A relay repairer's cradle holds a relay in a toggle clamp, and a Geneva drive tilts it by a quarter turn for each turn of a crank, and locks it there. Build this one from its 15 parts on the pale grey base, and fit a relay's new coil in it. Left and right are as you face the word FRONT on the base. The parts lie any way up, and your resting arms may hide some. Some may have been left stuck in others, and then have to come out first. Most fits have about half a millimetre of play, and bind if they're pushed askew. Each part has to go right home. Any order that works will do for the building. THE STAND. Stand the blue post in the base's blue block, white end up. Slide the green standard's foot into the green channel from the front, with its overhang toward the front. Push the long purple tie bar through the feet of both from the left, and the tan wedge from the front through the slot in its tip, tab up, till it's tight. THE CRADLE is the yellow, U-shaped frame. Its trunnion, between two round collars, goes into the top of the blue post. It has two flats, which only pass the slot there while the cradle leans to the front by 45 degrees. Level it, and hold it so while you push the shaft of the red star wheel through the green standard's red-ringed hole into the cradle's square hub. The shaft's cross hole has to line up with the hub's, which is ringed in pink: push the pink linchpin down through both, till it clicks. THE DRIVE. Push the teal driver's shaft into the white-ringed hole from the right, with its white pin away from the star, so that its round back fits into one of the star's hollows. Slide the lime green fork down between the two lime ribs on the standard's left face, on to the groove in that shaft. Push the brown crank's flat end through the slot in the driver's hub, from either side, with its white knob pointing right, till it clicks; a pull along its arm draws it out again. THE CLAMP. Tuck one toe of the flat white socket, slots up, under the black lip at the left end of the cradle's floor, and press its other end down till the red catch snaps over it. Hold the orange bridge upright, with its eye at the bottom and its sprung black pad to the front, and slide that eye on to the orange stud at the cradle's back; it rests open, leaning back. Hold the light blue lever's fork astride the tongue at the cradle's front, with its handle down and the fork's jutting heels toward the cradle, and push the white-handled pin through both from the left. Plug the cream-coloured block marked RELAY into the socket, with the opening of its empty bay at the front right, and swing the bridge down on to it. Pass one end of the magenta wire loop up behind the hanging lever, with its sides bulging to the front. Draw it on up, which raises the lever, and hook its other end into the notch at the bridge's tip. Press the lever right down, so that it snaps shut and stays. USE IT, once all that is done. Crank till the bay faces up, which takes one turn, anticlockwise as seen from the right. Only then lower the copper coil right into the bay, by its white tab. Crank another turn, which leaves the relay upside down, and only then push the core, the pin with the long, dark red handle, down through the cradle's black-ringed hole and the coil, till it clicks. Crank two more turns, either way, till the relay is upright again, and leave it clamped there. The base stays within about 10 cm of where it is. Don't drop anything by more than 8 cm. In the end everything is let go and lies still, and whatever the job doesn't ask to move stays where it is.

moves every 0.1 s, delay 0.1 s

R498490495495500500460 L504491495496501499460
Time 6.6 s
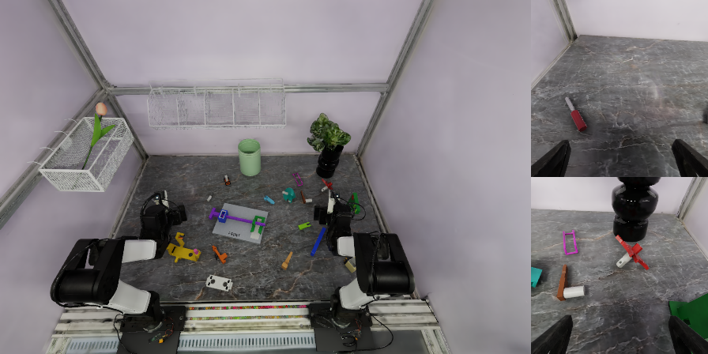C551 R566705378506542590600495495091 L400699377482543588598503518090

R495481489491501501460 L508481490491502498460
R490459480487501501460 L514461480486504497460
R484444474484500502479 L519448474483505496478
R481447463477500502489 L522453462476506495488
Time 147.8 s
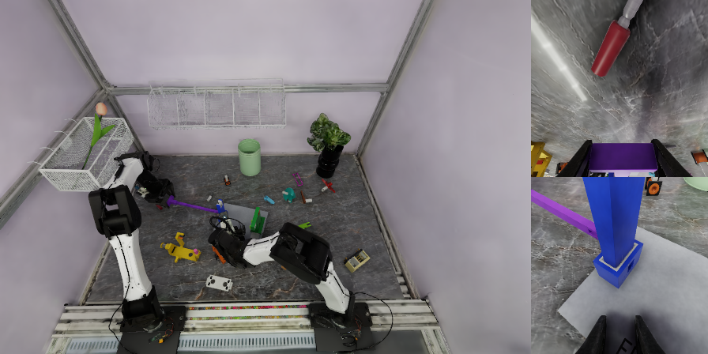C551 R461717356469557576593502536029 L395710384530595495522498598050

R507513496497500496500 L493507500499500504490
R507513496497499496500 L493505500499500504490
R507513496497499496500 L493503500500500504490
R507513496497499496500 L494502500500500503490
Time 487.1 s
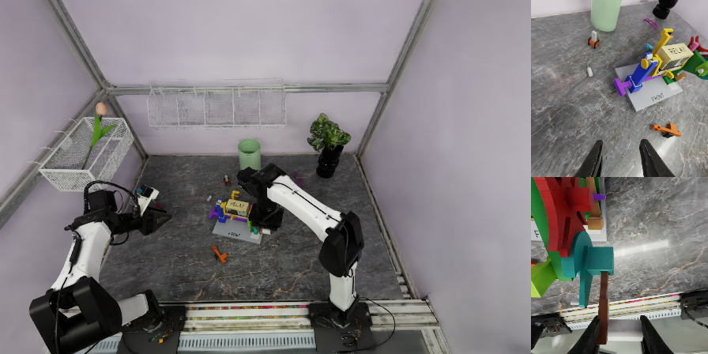C551 R500679335497599488597500477037 L414675353562558553575474440032

R500504503
R500504503
R500504503
R500504503
R500504503
R500504503
R500504503
R500504503
R500504503
R500504503
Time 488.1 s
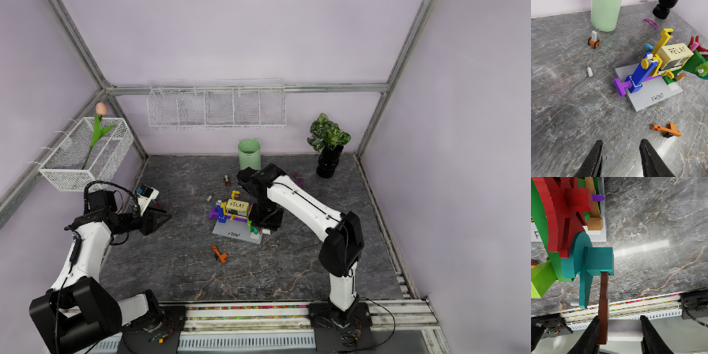C551 R500679335497599488597500476037 L414675353562558553575474440032

R500504502
R500503502
hold
hold
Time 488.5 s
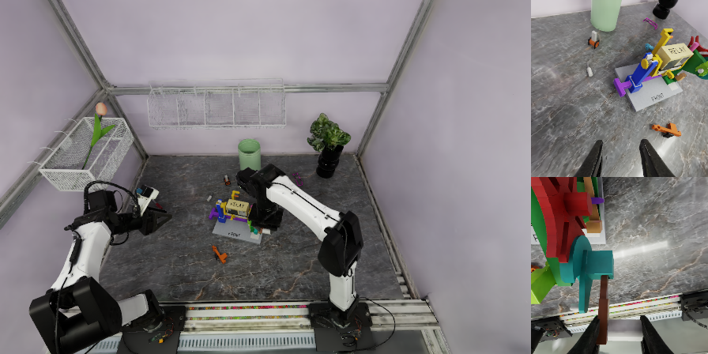C551 R500680335498599488597499476037 L414675353562558553575474440032

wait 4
R500503505500499500490
R501507511501498500490
R500506510
R500507511
R501509513500498501490
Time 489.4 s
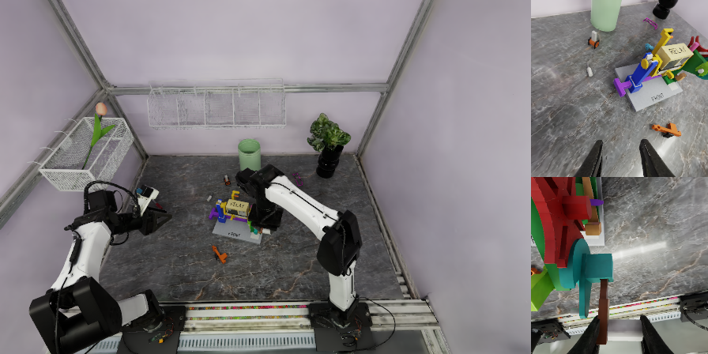C551 R500681336499599488597498476037 L414675353562558553575474440032

R501509514
R501511514
R501513515
R501514515
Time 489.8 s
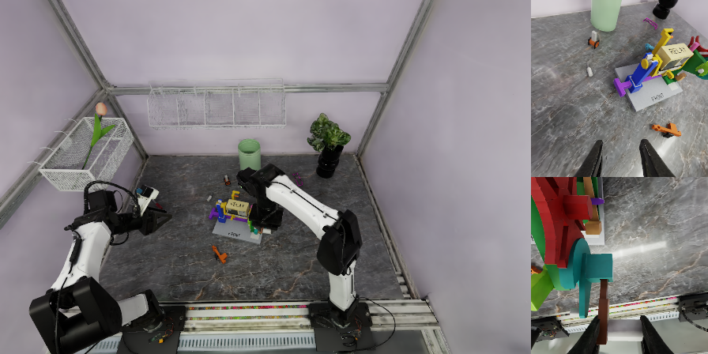C551 R500681336498599487598499478037 L414675353562558553575474440032

R501516516
R501517517
R501518517
R501517515501500499490
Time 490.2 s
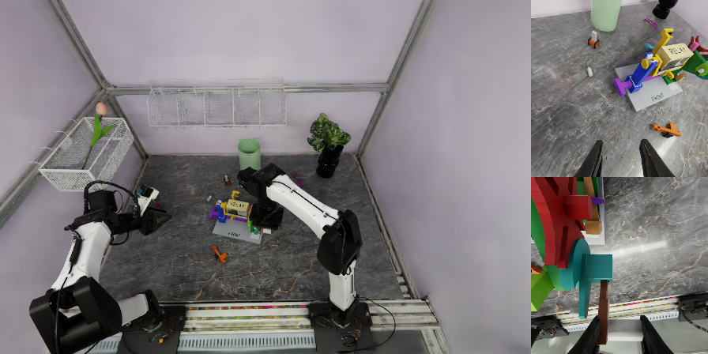C551 R500681336498599486598499479037 L414675353562558553575474440032

R500515513
R500515513
R500515513
R500515513
R500515513
R500515513
R500516513
R500515513
R500515514
R500515513
R500515513
R500515513
R500515513
R500515513
R500500500500500500490
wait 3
R502503506502501500490
R502504510504501500490
R502505511505501500490
R503506512506501500490
R503508514507501500490
R503509515507502500490
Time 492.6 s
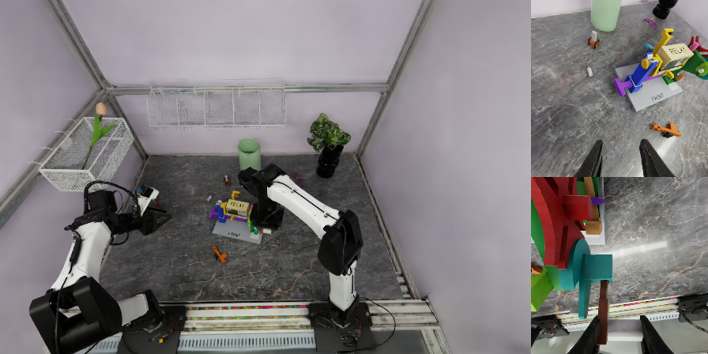C551 R500681336497599487598500479037 L414675353562558553575474440032

R503509516507502500490
R503509516507501499490
R503508515506501499490
R503507511504501500490
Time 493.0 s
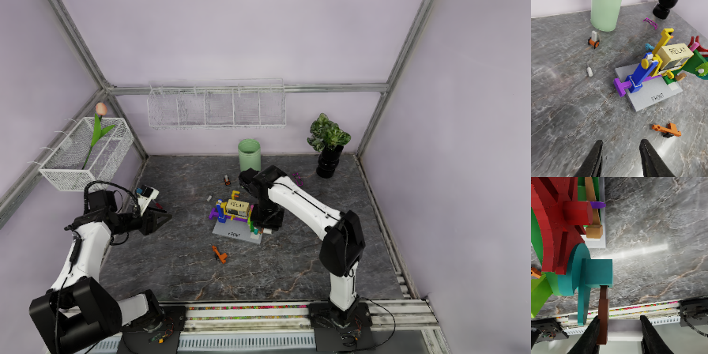C551 R501682337497599489598501479037 L414675353562558553575474440032

R502506508502501500490
R502506508
R502505508
R502503506
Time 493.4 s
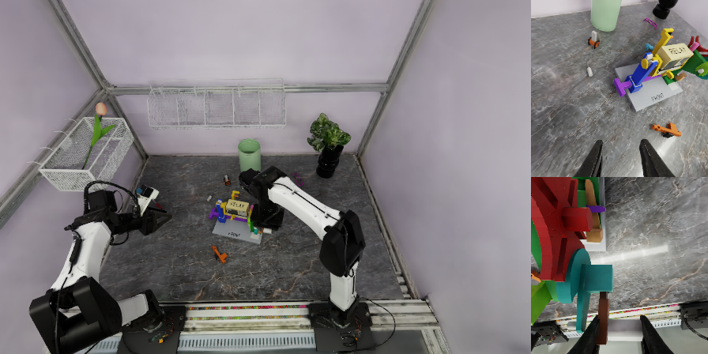C551 R501683337497599490598501478037 L414675353562558553575474440032

R502501505
R502501504
R502501504
R501500503
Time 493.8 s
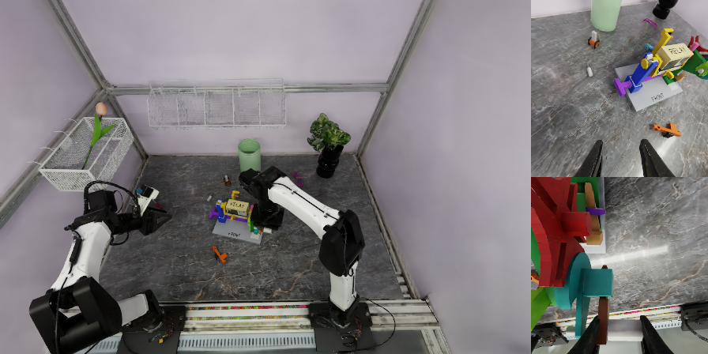C551 R501684338497600490598501478037 L414675353562558553575474440032

R501499502
R501499502
R501499502
R501499501
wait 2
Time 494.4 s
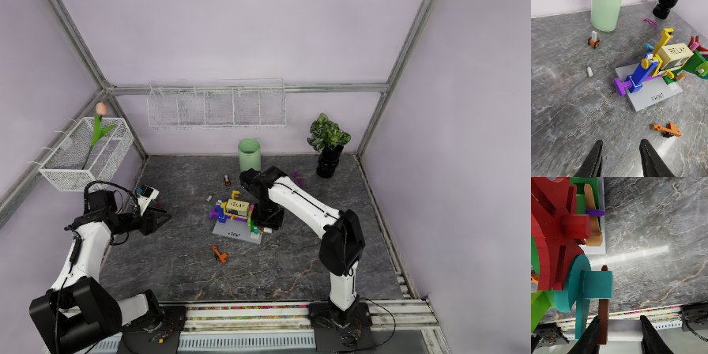C551 R501684338497599490597501478037 L414675353562558553575474440032

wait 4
R500499501501500500514 L507499496501503504509
R500499501501500500507 L514499492503506507509
R500494498500500500506 L521505487501511512505
R498489487496499500500 L523512483499515516500
R497481481494498500500 L520519484497517518500
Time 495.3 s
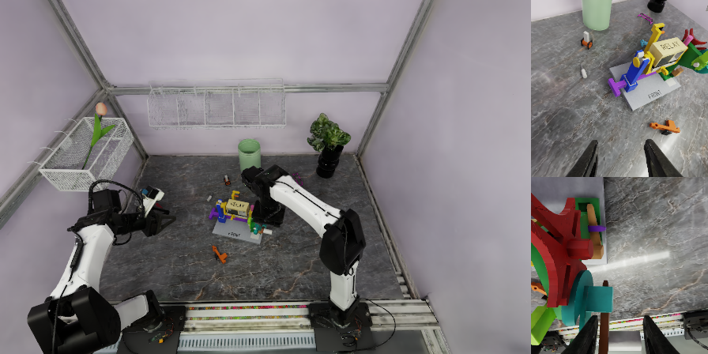C551 R502684342497600495597502476044 L419674351562561550572481434040

R497475479494498500500 L516522485496518519500
R498474480497496499500 L513522487497518520500
R499476479500494499500 L512522489497519520500
R501483483506489500500 L511520490498519520500
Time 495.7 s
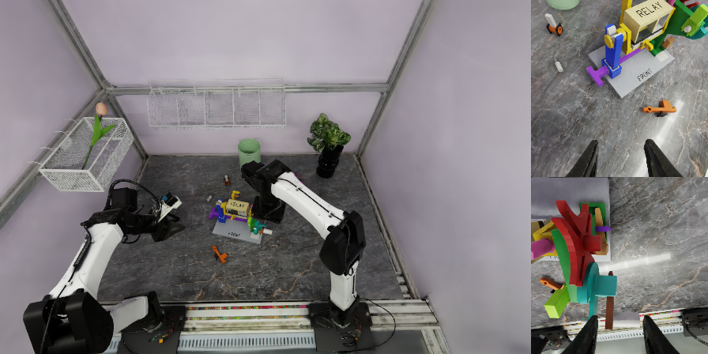C551 R501678343496600498597503477044 L427681346559573535560489421040

R502485487512486502500 L510518491498519520500
R510487492517483504500 L509517492499519520500
R514489498519482505500 L509516492499519520500
R517493505520481505500 L508515492500519520500
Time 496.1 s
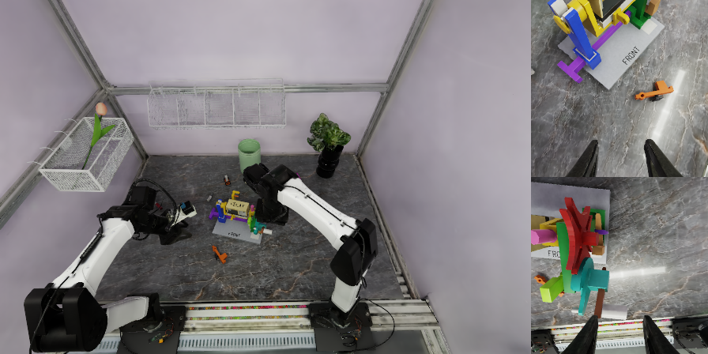C551 R505676341496599511599505487044 L434687342551583521543496410040

R519495510521480505500 L508515492500519520500
R521497514521480505500 L508514493500519520500
R521497515521479505500 L508514494501519520500
R519496515522478506500 L507513494501519520500
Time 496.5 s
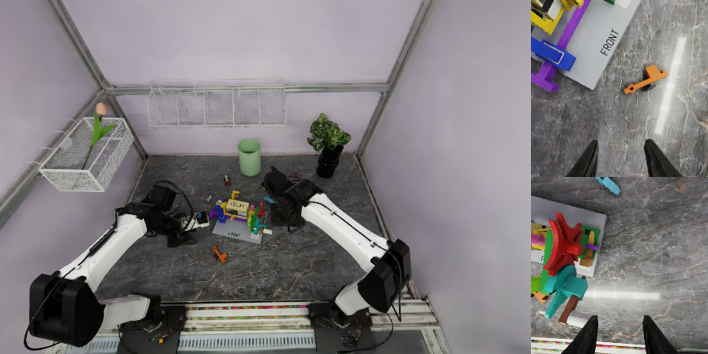C551 R516676344491595530600508502044 L439692339539591511523502403040

R517497515522476507500 L506512494501519519500
R514496514523475507500 L506511495502519519500
R509494514523473508500 L507510495502520519500
R504492513523472508500 L507510494502520519500
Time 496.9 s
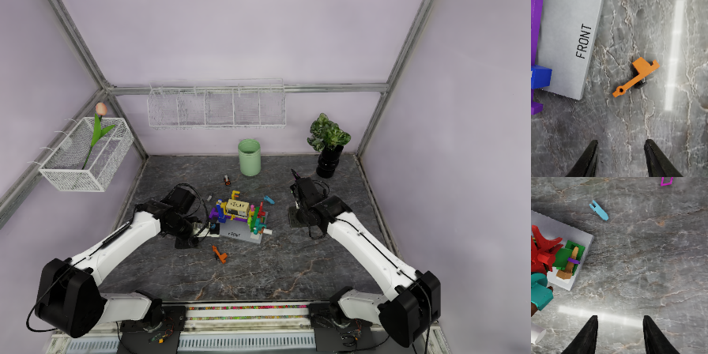C551 R529679348485587547598508517044 L444697335525597506501506400040

R501490513524472508500 L507509495503520519500
R496488510525472508500 L506509495503520519500
R493487508525471507500 L506508495503520519500
R488486505523474506500 L506508496503520519500
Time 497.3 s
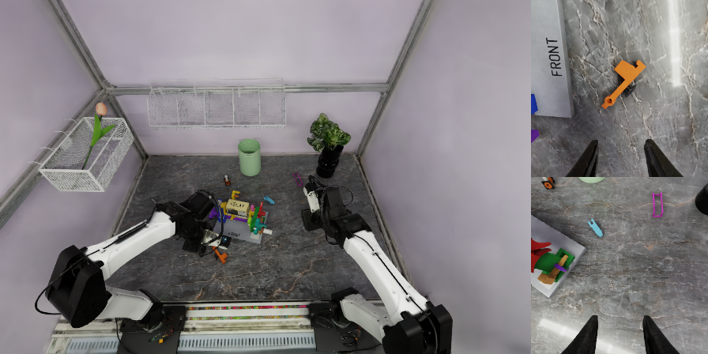C551 R538680352475575561594505533044 L449701332510599504478506403040

R485485503520476505500 L507507496503520519500
R480485501515480505500 L507507496504520520500
R479486499510484505500 L507506496504520520500
R479488498506487505500 L506506496504520520500
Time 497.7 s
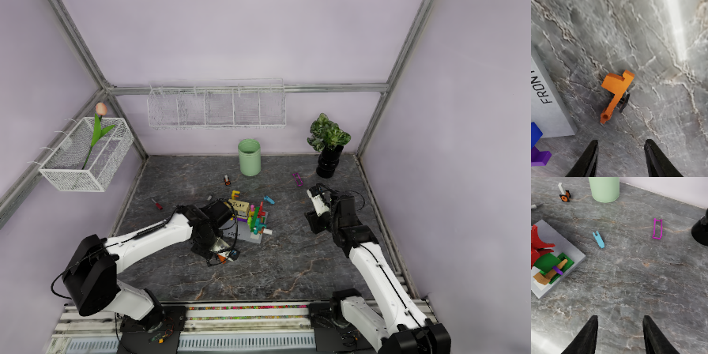C551 R540679354466565568589499545044 L454704329495600507457504410040

R481491496504489505500 L506505497504520520500
R482493495503490505500 L506504498504520520500
R483494495502491505500 L507504498504521520500
R485495495501492504500 L506504498504519520500
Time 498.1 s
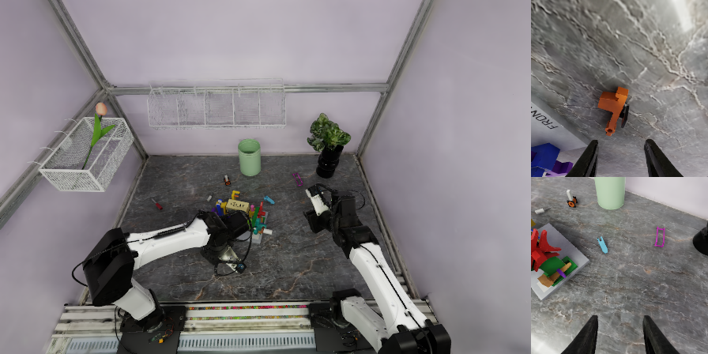C551 R539678355463562569588498548044 L459707326482597513438499421040

R489497496501494503500 L504503499503517519500
R492498497500496502500 L502502500503514517500
R495499498 L498500501502510513500
R497500499 L496500501501507511500
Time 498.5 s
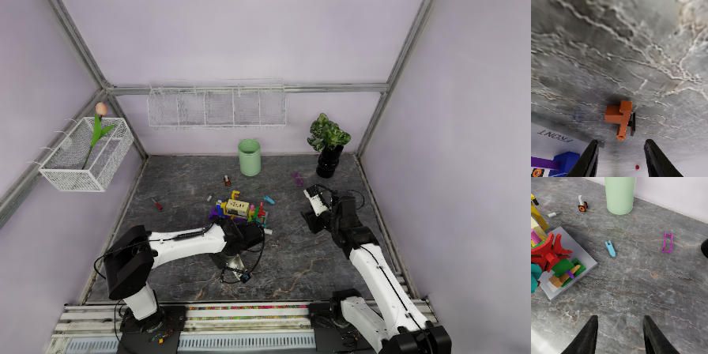C551 R536677354458560568585500553044 L463710325472594520427492432040

L496501501500506510500
L499503501500506511500
L500504500499506511500
L499504500499506511500
